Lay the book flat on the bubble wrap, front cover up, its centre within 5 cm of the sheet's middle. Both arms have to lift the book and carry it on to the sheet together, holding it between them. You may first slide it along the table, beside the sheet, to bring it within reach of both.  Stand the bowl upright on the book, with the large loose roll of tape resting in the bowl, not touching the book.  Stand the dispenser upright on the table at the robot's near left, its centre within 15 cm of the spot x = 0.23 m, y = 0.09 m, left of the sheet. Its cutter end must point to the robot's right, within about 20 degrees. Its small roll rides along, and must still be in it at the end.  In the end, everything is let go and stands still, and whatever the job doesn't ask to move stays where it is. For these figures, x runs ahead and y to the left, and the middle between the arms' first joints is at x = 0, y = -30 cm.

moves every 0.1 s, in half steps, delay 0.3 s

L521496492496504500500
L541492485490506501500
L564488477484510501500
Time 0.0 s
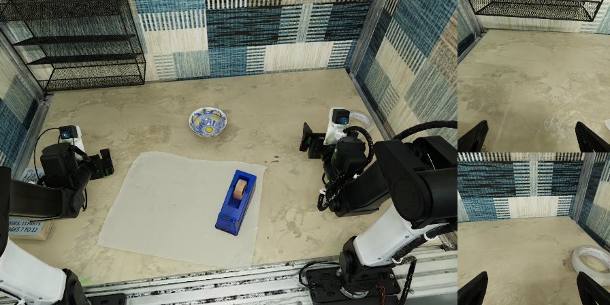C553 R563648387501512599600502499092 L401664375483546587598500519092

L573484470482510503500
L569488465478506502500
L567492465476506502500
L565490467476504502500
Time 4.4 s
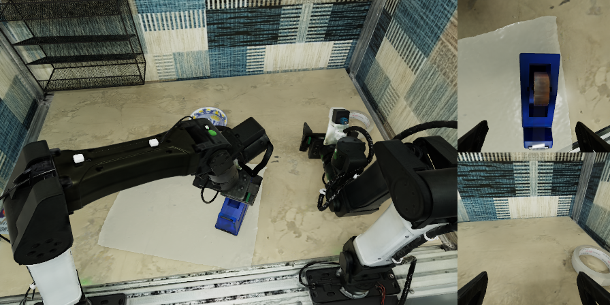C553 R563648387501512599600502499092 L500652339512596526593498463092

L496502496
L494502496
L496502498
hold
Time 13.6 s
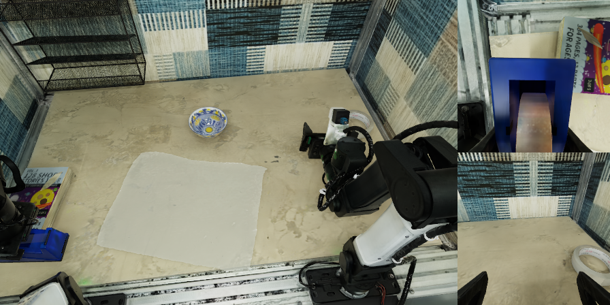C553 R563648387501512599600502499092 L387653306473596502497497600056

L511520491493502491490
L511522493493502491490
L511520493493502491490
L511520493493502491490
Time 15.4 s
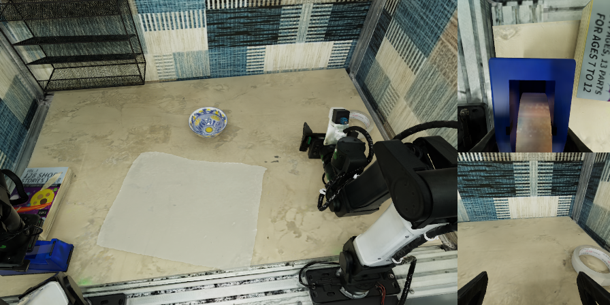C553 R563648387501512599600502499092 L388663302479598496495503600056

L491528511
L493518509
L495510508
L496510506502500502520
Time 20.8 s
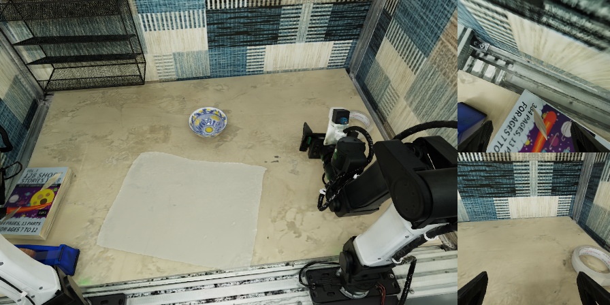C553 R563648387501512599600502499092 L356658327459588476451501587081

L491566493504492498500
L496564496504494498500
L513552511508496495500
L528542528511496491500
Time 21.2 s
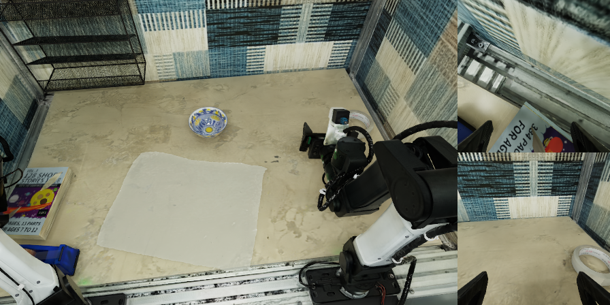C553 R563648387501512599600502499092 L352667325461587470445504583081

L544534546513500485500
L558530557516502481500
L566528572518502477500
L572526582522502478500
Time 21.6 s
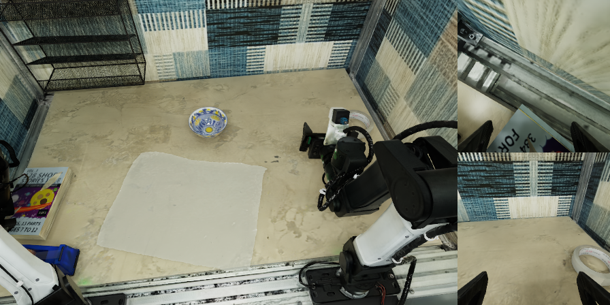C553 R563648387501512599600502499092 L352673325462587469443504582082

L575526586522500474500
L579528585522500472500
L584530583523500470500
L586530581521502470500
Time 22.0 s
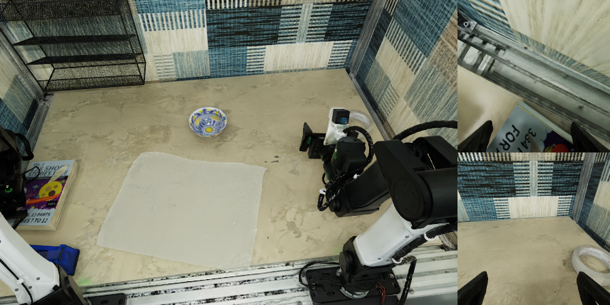C553 R563648387501512599600502499092 L357673333462588471446504584082

L592532582521502468500
L594532582521504468500
R480502498498494500500 L596534578519504465500
R458504497498488498500 L600534578519504463500
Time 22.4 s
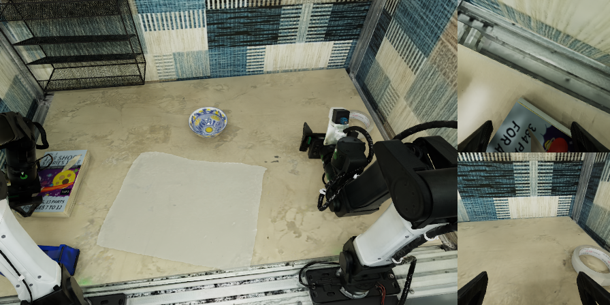C553 R563648387501512599600502499092 L364672342464590476449503586082

R434508495496482496500 L598536574517504463500
R418510491494478496500 L599536570515504461500
R416512491493478493500 L590536559515502463500
R418514493493478491500 L584538553513502465500
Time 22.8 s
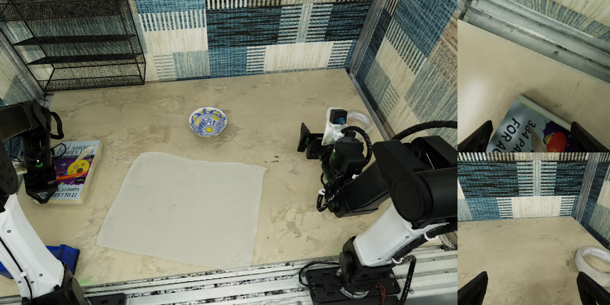C553 R557649386496512599600503504092 L373672353467593482452501588082

R420510496495480492500 L556534525508500471500
R420510498495480492500 L532530505504500476500
R418514497493480491500 L522502496501502482500
R418516495493480491500 L519472491501504490500
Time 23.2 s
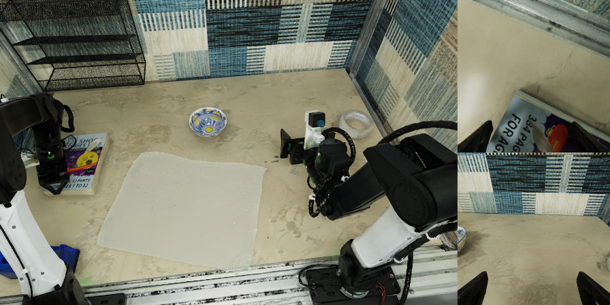C553 R543650384481514597598501519092 L378672358470594484453500588082

R418518495493480491500 L520466496505520492500
R418518495491480489500 L518460497508534495500
R418518495491478489500 L518462501514548499500
R418516495493478489500 L518474505516554499500
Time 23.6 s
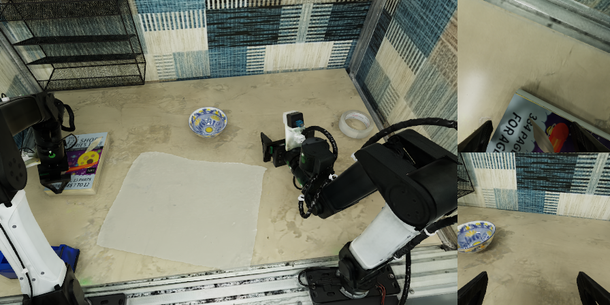C553 R530650383470517594595499531092 L378671358472595484454501589082

R416522493491478489500 L515486511518558501505
R412526491491476489500 L511490519520558502505
R410522491491474489500 L510492523522560502500
R410520491493474491500 L512488529524560502500
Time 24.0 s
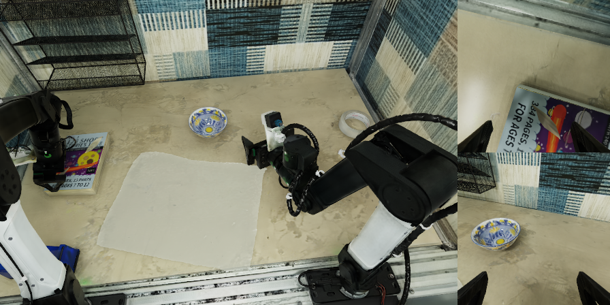C553 R517651382459520589591497542092 L380666357469595494472497596083

R411520489493474491500 L514488531526562502500
R409522487491472489500 L513488533526562502500
R409522487491472489500 L514490531528562500500
R407520486491472489500 L511488533528562500500
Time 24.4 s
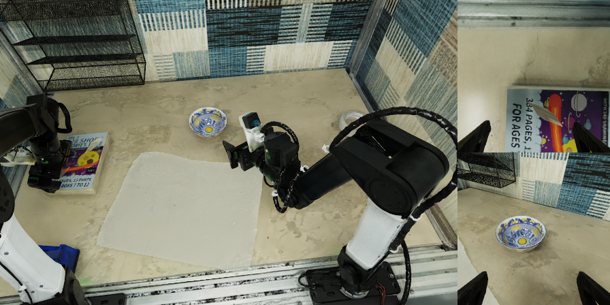C553 R503653381450524583585496553092 L381666358467594509498490600086

R407524484491472489500 L509486533530562502500
R407526482491470489500 L511484535530564502500
R409526483491470489500 L513482537530564502500
R409526481491470489500 L513480537532564503500
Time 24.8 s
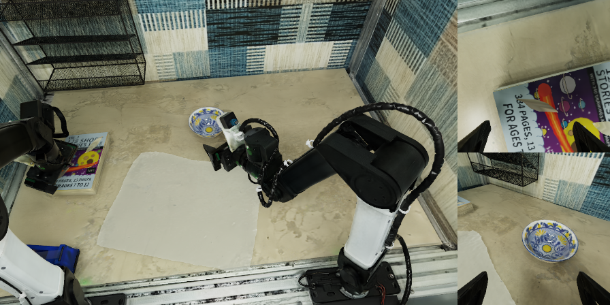C553 R489654380440527575577495564092 L383666359471593524525483595086

R407524480491470489500 L513480537532564505500
R405526478491470489500 L515478535532566505500
R407528478491470487500 L517476535534566505500
R409528479491470487500 L519474536534566505500
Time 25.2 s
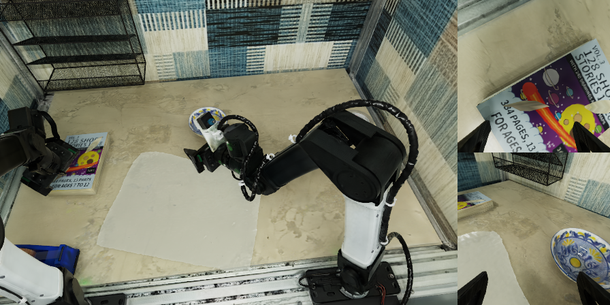C553 R475655379431531565568495574092 L384666361479590538549476584086

R410530477491470487500 L519472534536566505500
R410530477491468487500 L521472534536568505500
R410532475491468487500 L522472532536568505500
R410532475491468487500 L524474530536568505500
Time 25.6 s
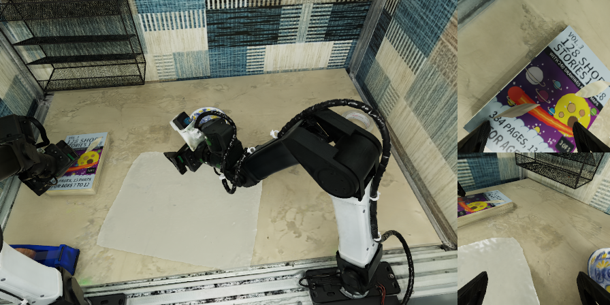C553 R459656378423535554556495583092 L385666364492586550571470563086

R412532473491468487500 L526478528536568505500
R412534471491468487500 L526482526534568505500
R412534471489468487500 L526484526534568503500
R418536471489470487500 L524480528534566503500
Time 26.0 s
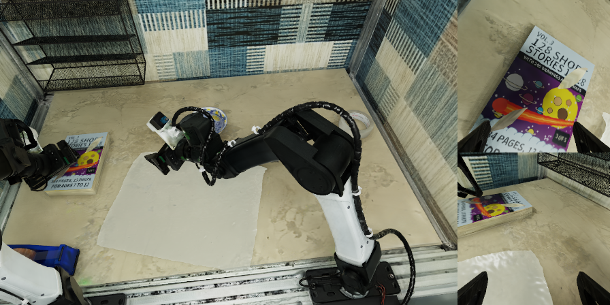C553 R446657377418537543545496589092 L386664366503581559584466542086

R442534473491476487500 L520472528532552503500
R452534472491478487500 L518468526530546502505
R458534475493480487500 L518472520526542500505
R456530478493482489500 L517476517524538500500
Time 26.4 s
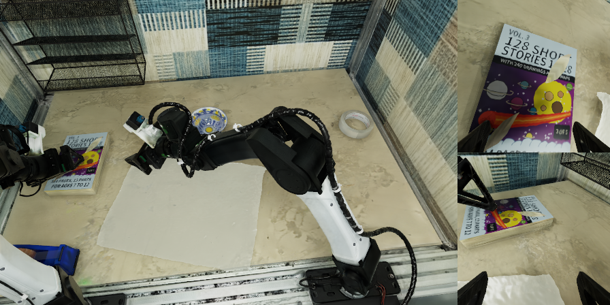C553 R433658376414540531533497594092 L387665367519576562592465515086

R462530477493482489500 L515480513522534498500
R474528476493486491500 L515480511520526498500
R480528478495488492500 L513480511518522497500
R480528480495488494500 L511478511518518497500
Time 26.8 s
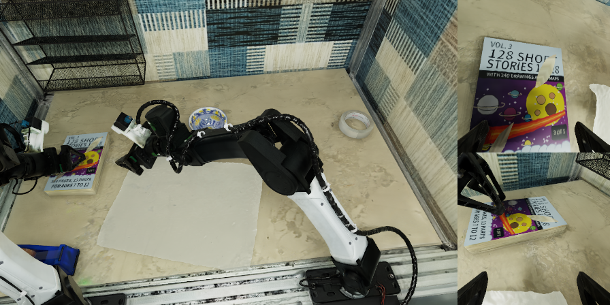C553 R426660375413543524526498597092 L388664369527573563594466498091

R475524482496488494500 L509478513518518495500
R475524482496488494500 L507480513518518495500
R476522480496488494500 L507480513516516495500
R478522480496490494500 L507480511516516495500
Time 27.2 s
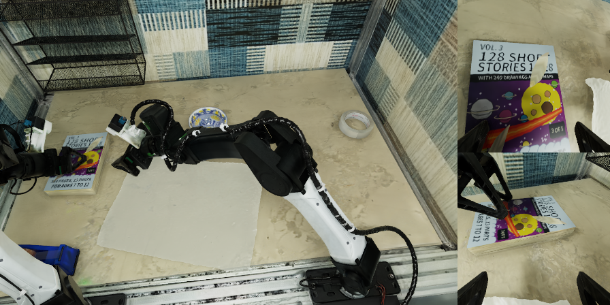C553 R423661374413544520522499597092 L390664369531572562594467491091

R483522483496490494500 L509480511516512495500
R491524483496492494500 L507480511516510495500
R493522485496494496500 L507482509514510495500
R495522486496494496500 L507482509514508495500
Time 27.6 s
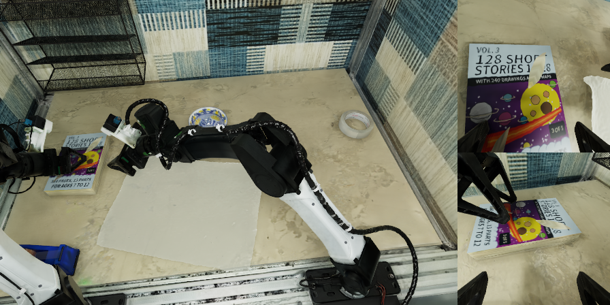C553 R420661373413545518519499598092 L390664369534571562594467486091

R495522486496494496500 L505484508512508495500
R495518488496496496500 L505488508510506495500
R495512490 L504490506508504497500
R496502496 L502494506
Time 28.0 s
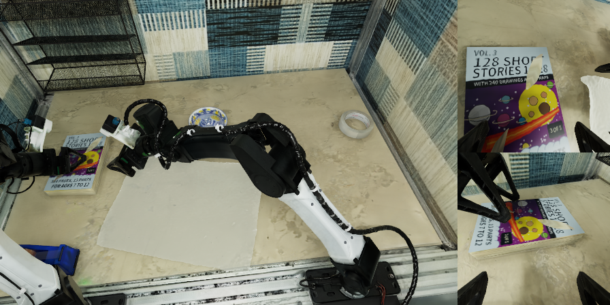C553 R420662373413546516518499598092 L390663370536569563593467483091

R498496500 L500496504
R500494504
hold
hold
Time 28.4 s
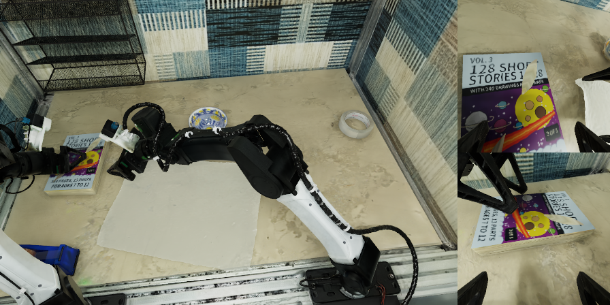C553 R419664371413548514516501599092 L391661370539566565592466480091

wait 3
R489502507500494502500 L485502507498492500500
R477504514502486500500 L471502514498484500500
R460514521500476500500 L452504526498474500500
R456526519498470496500 L439504533498468502500
R477534512496476494500 L448504528498472502500
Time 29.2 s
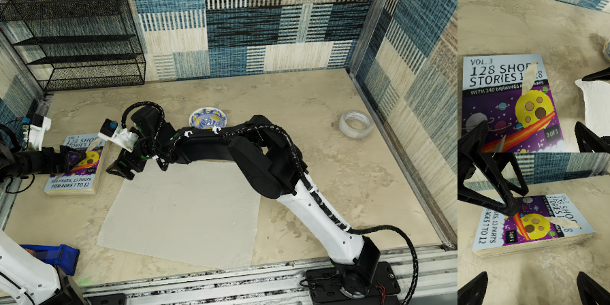C553 R418663371413547513515500599092 L390661371539565565592466480091

R498554502495484490500 L460516519500480504500
R511562491493490489500 L473528512500486504500
R504556494495492494500 L479536508498488504500
R502548498496494496500 L486540503496490502500
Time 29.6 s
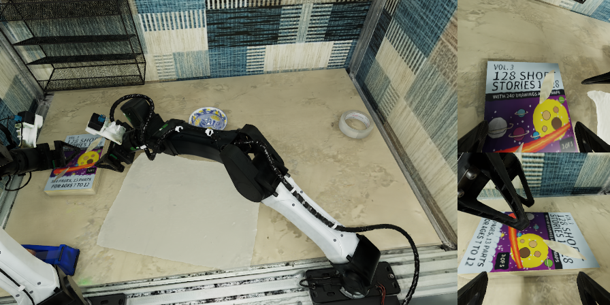C553 R409663375410544504503497600092 L384662375532565569593465490091

R502532500 L490534497496492502500
R502522500 L494532496496494502500
R502516502 L496530494496494502500
R502520502 L497532492496494500500
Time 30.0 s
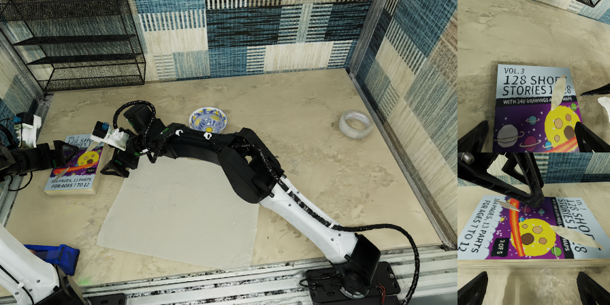C553 R410671374412547500500500600092 L381665377529564571594466493091

R504526502 L499536492494494500500
R502528502 L499536492494494500500
R502522502 L499530492494494500500
R502516502 L499522490494494502500
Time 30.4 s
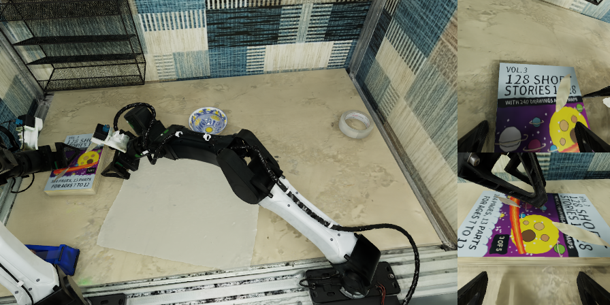C553 R410673374412547499499500600092 L381668377528564571594466493091

R502510504 L499518492496496502500
R502508504 L499516490494496502500
R502508504 L501518490494496500500
R502508502 L501518490494496500500
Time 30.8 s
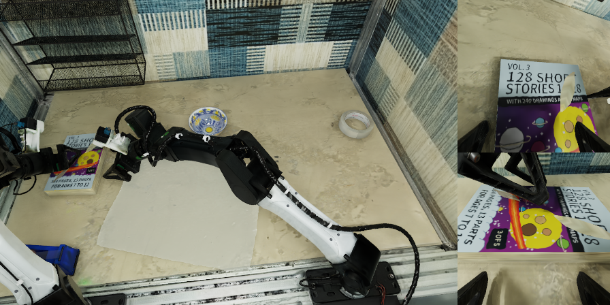C553 R410675374412548499499501600092 L381669377528564571594466493091

R502510500 L501516490494496500500
R502512500 L498510494
R504514500 L498504498
R504512500
